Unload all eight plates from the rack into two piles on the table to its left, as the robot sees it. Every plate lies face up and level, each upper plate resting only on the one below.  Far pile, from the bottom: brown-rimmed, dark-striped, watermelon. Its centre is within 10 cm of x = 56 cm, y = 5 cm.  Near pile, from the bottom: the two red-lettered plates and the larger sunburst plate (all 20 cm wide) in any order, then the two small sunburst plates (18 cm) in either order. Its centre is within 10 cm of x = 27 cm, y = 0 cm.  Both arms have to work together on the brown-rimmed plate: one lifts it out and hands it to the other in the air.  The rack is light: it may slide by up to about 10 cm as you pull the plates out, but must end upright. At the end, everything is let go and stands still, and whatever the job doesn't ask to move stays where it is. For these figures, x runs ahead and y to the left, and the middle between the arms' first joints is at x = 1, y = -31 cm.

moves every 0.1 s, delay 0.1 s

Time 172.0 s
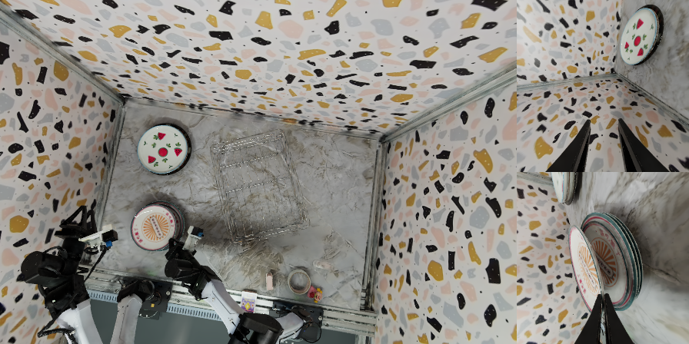C583 R414762214437559551548581465004 L368706246504538592500593462037

R497507507503499503497
R500509504501499501496
R505518501499499497496
R506520501498500497514
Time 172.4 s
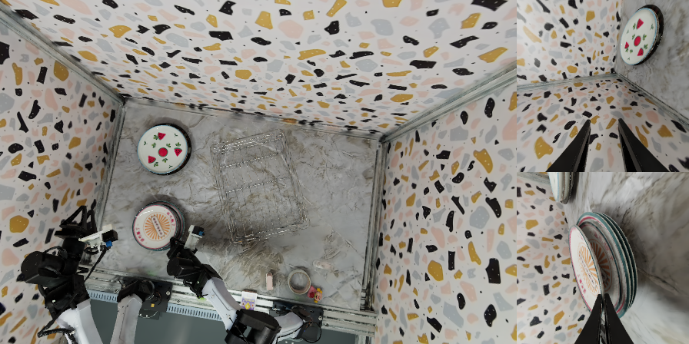C583 R414764215437558551548582467004 L368706246504538592500593462037

R505518501498500497507
R504515501
R505517501497500497500
R506517501497500497500
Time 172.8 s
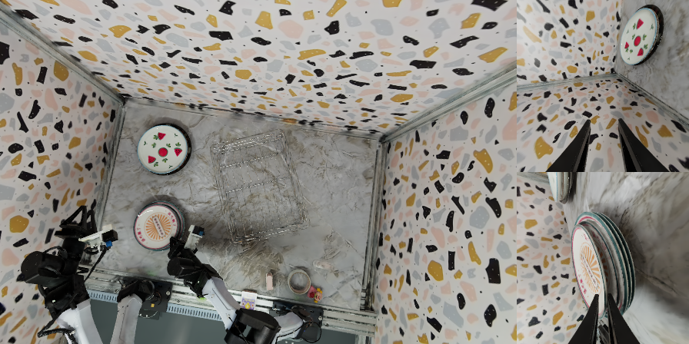C583 R414765215436558551548582467011 L368706246504538592500593462037

R505517501497500497500
R505516501498500497500
R508510496498500498500
R511502492
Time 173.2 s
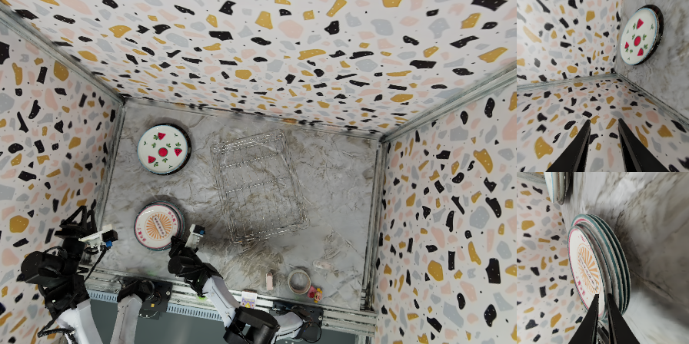C583 R415767216437558551548581467011 L368706246504538592500593462037

R519496485498499497523
R527489479497499496523
R528491478496499494513
R523495481496500493500
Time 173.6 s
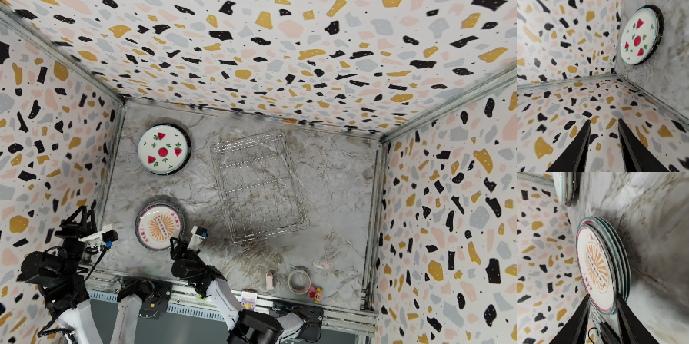C583 R418764214435556552546583468033 L368706246504538592500593462037

R515481484498500497500
R515469483
R517458483499500499500
R517452484499500500500
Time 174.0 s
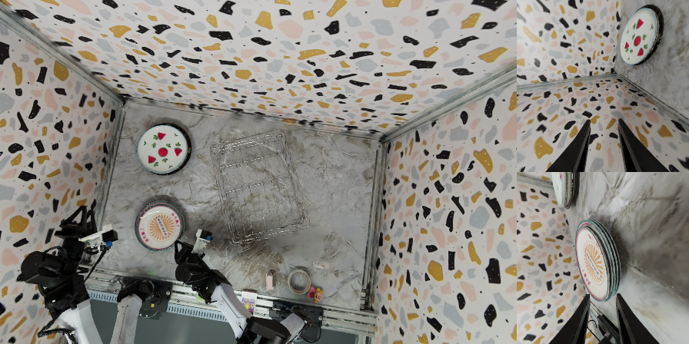C583 R423757211436557552547582468033 L368706246504538592500593462037

R515462484499500499500
R514475485498500498500
R511491487497500496500
R509500488497500496500
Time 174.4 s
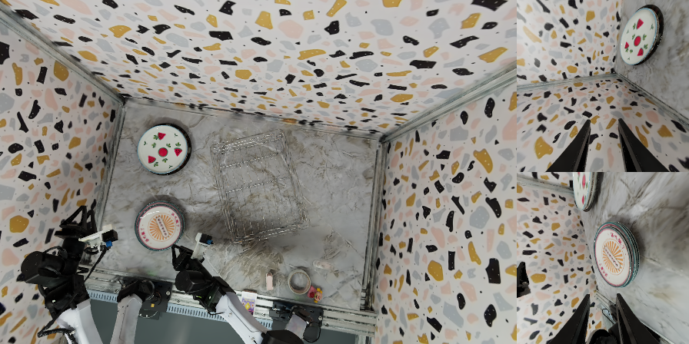C583 R425745210434553553544585470033 L368706246504538592500593462037

R507501489497500496500
R506500490498500497500
R506499490498500497500
R506499490498500497500
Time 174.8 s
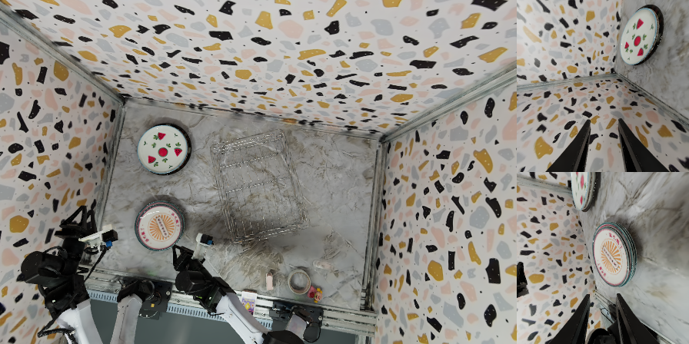C583 R425746209434554552545584469033 L368706246504538592500593462037

R506498492498501498500
R505499495
R504501499
R502503500
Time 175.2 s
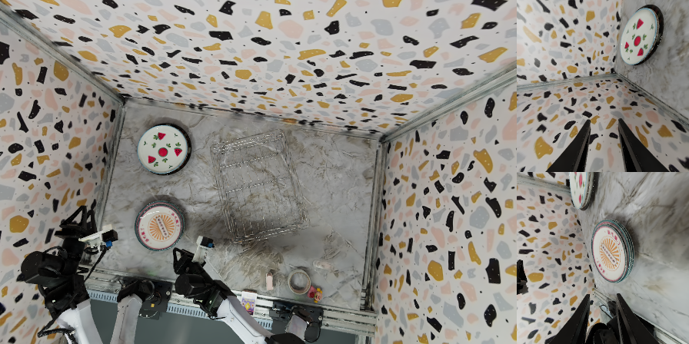C583 R426745207435556552545583468033 L368706246504538593500593462037

R501502500
hold
hold
hold
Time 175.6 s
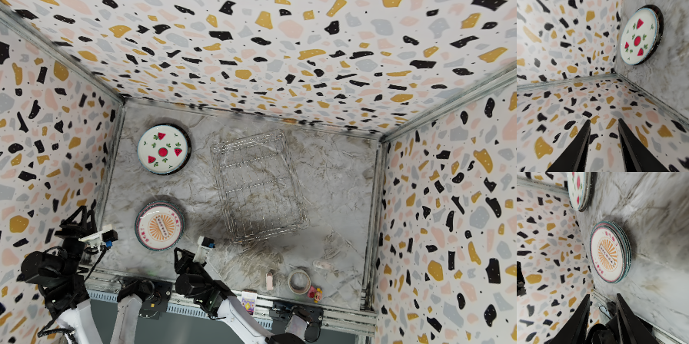C583 R427745207436557552546582467033 L368706246504538593500593462037

hold
hold
hold
hold
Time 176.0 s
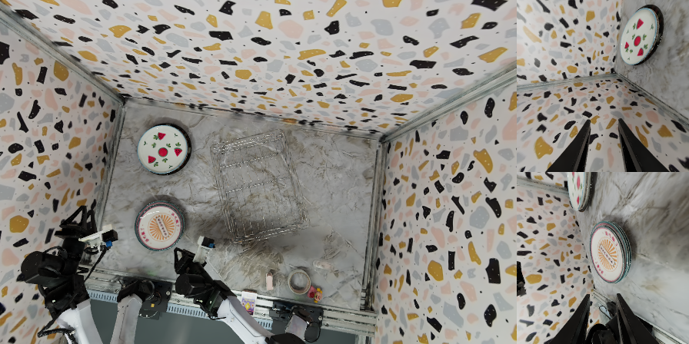C583 R427745207436557552546582467033 L368706246504538593500593462037

hold
hold
hold
hold
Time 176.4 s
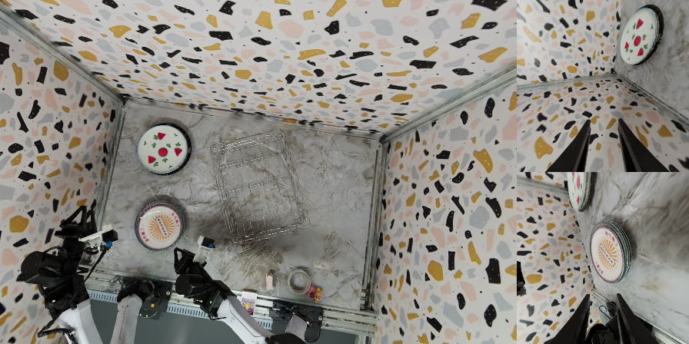C583 R427745207436557552546582467033 L368706246504538593500593462037

hold
hold
hold
hold
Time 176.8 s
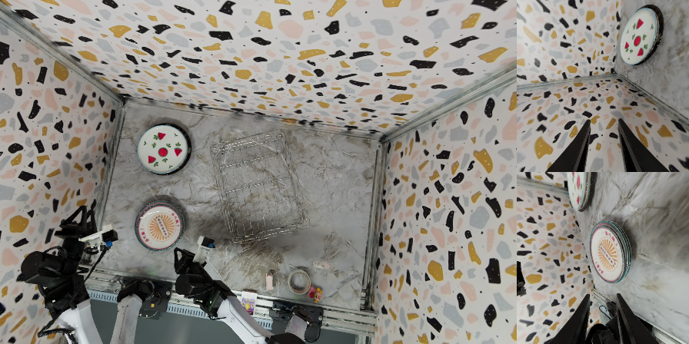C583 R427745207436557552546582467033 L368706246504538593500593462037

done
